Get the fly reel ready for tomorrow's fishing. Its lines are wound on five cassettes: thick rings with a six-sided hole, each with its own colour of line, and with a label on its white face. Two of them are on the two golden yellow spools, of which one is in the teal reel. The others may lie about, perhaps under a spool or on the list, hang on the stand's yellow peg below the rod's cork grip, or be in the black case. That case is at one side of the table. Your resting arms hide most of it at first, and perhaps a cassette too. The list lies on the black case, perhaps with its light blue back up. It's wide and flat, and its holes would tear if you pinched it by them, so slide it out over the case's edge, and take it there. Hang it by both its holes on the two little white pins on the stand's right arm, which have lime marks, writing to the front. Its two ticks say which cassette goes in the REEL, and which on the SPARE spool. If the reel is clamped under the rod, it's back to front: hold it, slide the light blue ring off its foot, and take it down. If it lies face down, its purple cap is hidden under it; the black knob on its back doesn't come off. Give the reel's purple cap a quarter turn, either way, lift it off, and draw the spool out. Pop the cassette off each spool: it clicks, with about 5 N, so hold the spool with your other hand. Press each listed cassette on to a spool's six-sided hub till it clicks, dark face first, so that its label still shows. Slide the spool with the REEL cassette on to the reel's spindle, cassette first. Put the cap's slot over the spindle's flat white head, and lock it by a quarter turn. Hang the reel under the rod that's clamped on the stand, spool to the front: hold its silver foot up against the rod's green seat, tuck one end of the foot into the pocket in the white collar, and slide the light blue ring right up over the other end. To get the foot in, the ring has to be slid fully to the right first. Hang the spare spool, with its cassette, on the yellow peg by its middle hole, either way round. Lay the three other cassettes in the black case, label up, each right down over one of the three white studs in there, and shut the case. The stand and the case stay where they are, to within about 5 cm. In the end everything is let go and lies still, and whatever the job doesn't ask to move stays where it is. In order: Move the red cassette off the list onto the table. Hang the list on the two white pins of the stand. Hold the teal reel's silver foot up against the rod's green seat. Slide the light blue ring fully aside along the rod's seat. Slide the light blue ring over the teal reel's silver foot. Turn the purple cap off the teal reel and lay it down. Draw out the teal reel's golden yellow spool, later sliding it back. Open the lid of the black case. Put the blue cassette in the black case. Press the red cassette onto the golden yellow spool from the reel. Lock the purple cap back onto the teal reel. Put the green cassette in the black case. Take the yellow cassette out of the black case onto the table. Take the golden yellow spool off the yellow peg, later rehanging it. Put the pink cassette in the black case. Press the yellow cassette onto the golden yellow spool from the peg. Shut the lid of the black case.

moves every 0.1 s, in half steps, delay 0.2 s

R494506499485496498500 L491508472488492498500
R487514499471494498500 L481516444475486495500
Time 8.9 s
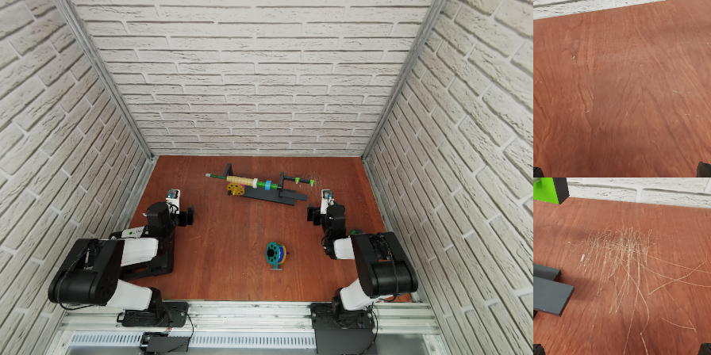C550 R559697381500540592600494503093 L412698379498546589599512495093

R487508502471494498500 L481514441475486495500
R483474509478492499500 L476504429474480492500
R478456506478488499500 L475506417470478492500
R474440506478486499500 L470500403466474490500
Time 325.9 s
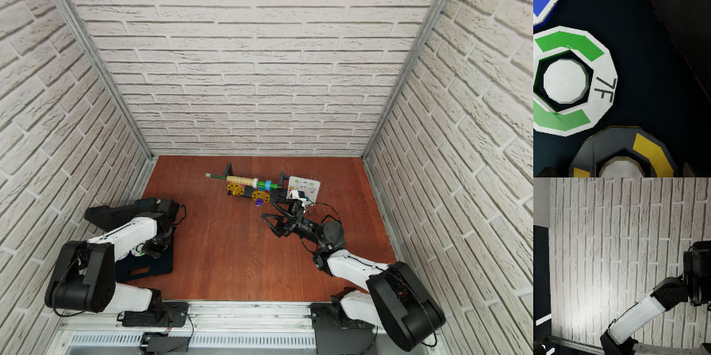C550 R501645343411471535471596504092 L395710342455588513528500596076

L500502500
L500504500
L500510500
L500514500
L501520503
L500524500
L501522498
L500520496
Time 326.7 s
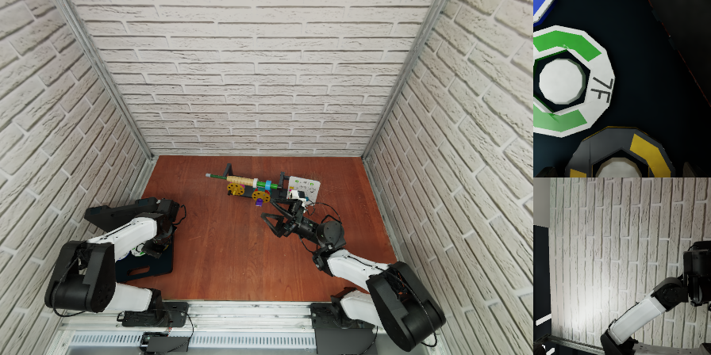C550 R501645343411471535471596504092 L395710343455588515528498596076

L500516496
L500514496
L500514496
L500514496
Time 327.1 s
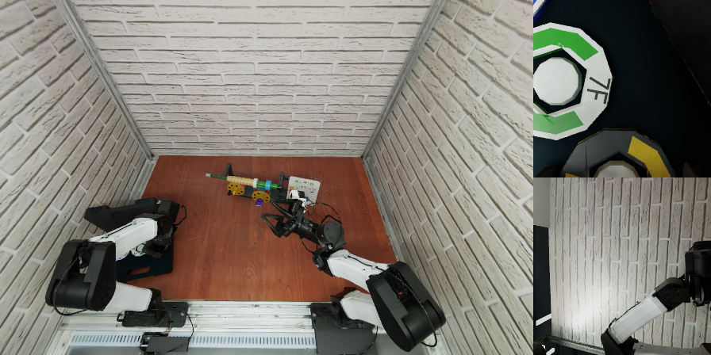C550 R501645343411471535471596504092 L395711343455588515528498596076

L500512496
L499508497
hold
hold
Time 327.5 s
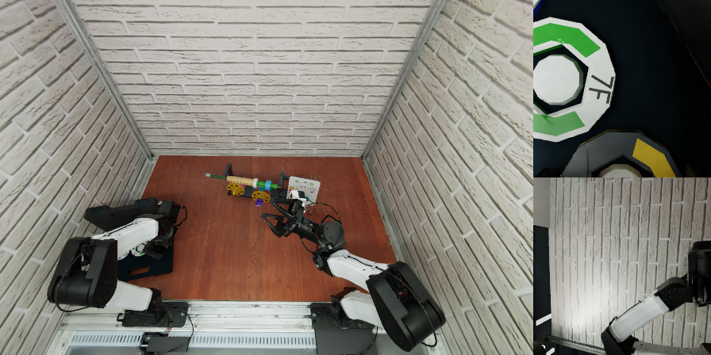C550 R501645343411471535471596504092 L395713342455588513528500596076

L500500500500500500494
L501500498500500500494
L501500498500500500488
L501500498500500500488
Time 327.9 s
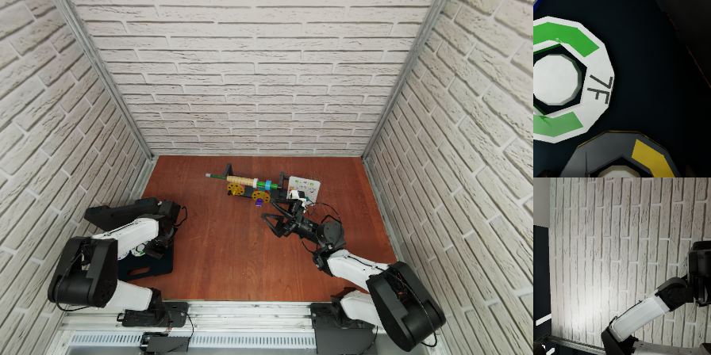C550 R501645343411471535471596504092 L395713343455588514528499596071

L500500500500500500488
L500498500500500500488
L500498500500500500494
L500500500500500500494
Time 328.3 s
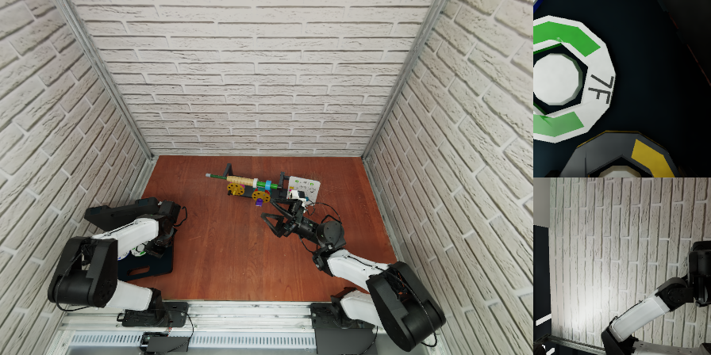C550 R501645343411471535471596504092 L395713343455588514528499596066

L500500500500500500494
L500500500500500500504
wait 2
R488506509502516497500 L501496498
R476514518505530491500 L499492497497500501500
R451518514510538487500 L499486497
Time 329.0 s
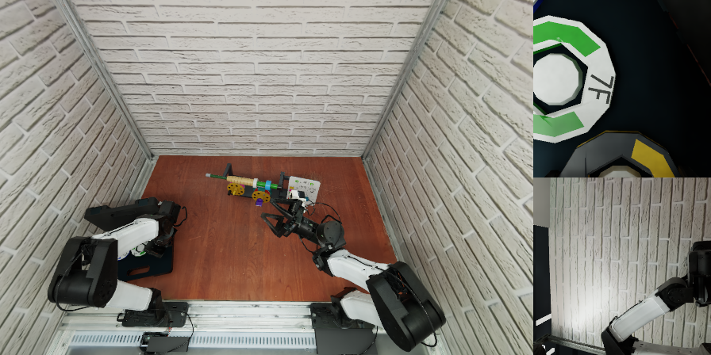C550 R501645344411471536471596505092 L395713343455588514528499596066

R436518508513542485500 L499478497
R454512513511538488500 L499478497
R453508515513538489500 L498472499
R446508513513536489500 L498466499497500501500
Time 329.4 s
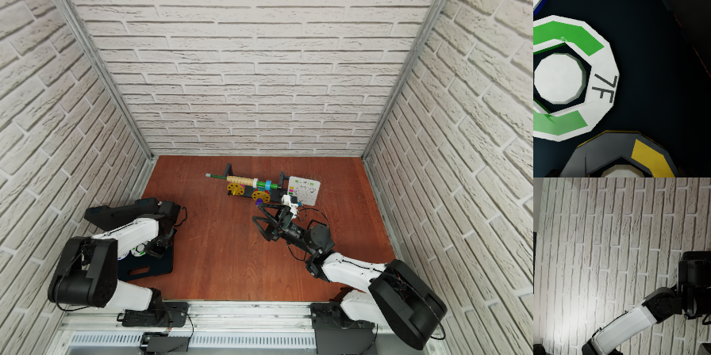C550 R490649340414475544478597511092 L395713342455588512528501596066

R449502505512530491500 L500466500
R446500495511520492500 L503462495
R448496491510516494500 L504458489497500498500
R432500478509508496500 L504452484
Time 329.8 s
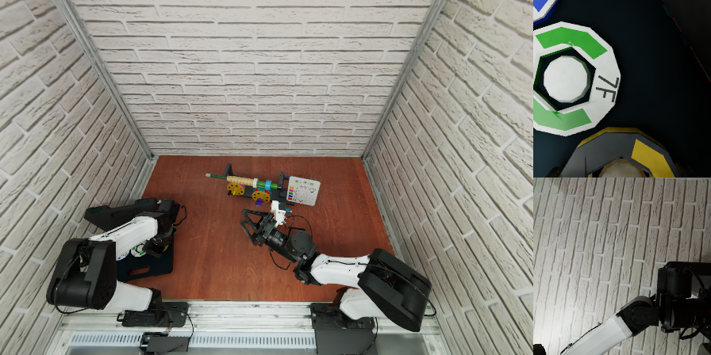C550 R481653340418480553486598516092 L395710341455589511528502596066

R447496484508506498500 L503460486
R475488495506506501500 L521448482496500486500
R497480505507508504500 L538436478495500476500
R500478504506504506500 L541432484498500476500
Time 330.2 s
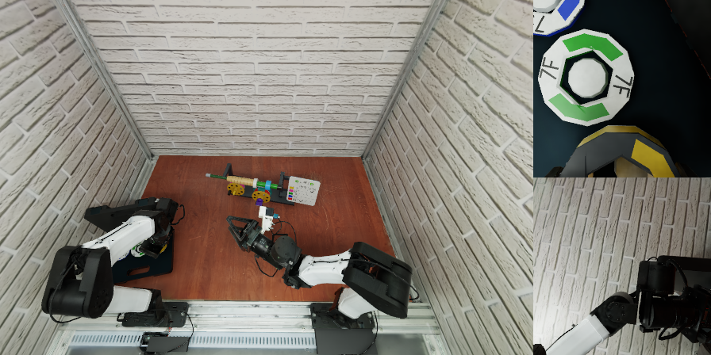C550 R472656337417483553491598518092 L396706338456589508527505596066

R499478502506502506500 L554430482498500467500
R498478499506502506500 L562436475496502459500
R498478499506502506500 L557446477496502463500
R498482499504500505500 L561440477496502459500
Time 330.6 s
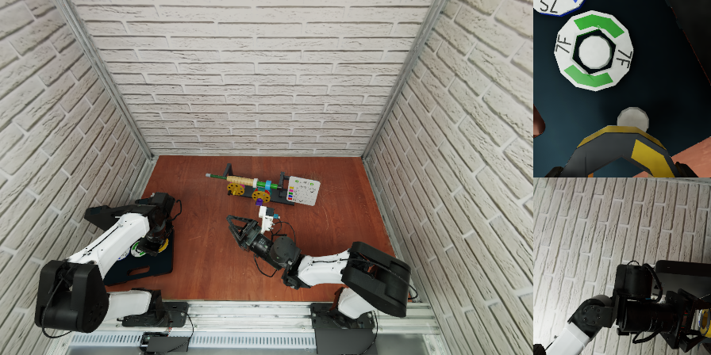C550 R472655337418482555491598519092 L402696337469595508527501596066

R497488498 L567436476496502454500
R497496496 L555446480498500462500
L559438481500500459500
L565434479498500455500
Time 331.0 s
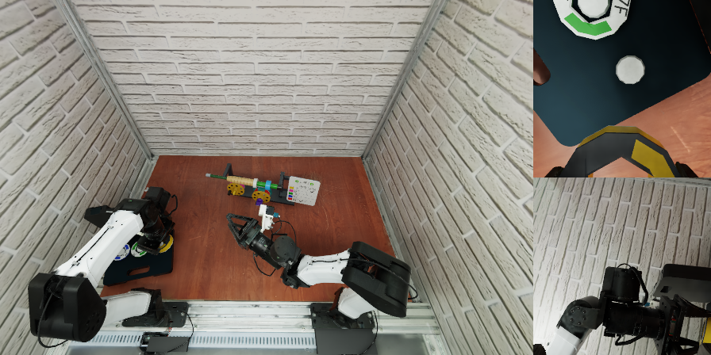C550 R472653338419479555489597521092 L410689335487599507528497596066

L554442485498500462500
L559438490500500459500
L566436489499498453500
L553444491501498462500
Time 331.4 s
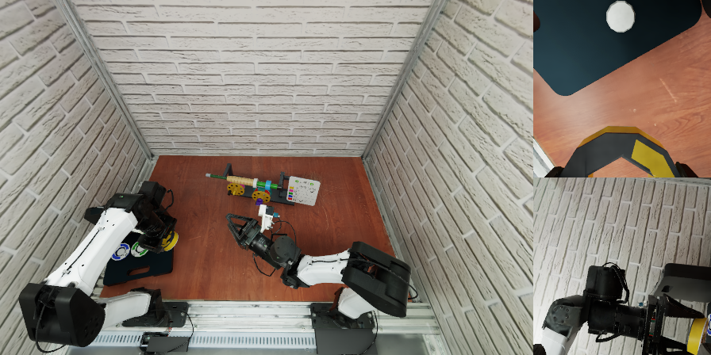C550 R472653337419479555489597521092 L418682333505600505528494596066

L561440498501498457500
L567438499499498453500
L556444502501498462500
L562442508501498457500
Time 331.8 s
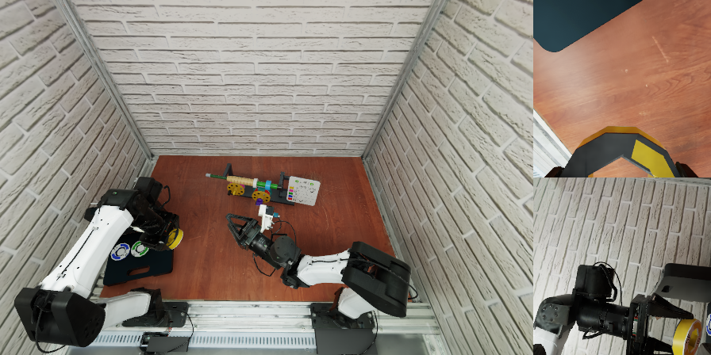C550 R472653337419479555489597521092 L425675333522597505526489596066

L570442510499500453500
L560450508499500461500
L566444517500500456500
L574440519500500452500
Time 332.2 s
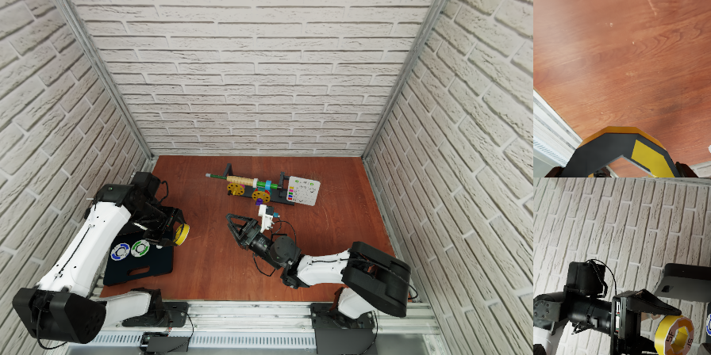C550 R472653337419479555489597521092 L433669334539592505523485596066

L564446520500500459500
L571442524502500455500
L577440530503502454500
L565446527504502461500
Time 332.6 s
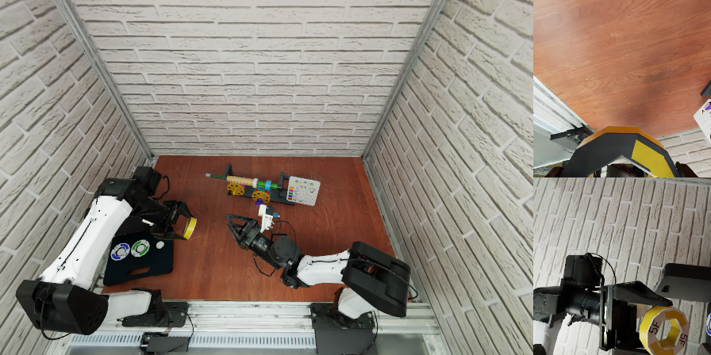C550 R472653337419479555489597521092 L440664336553584503519484597066

L564446529505502459500
L561446525504502461500
L562444524505502462500
L553450521507502467500
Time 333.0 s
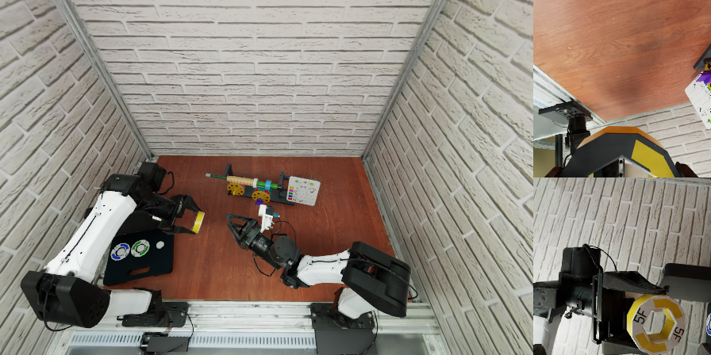C550 R472653337419479555489597521092 L448660339565576502516483597066

L546454519506502469500
L540456518505502471500
L540458515504504472500
L538460514505504475500
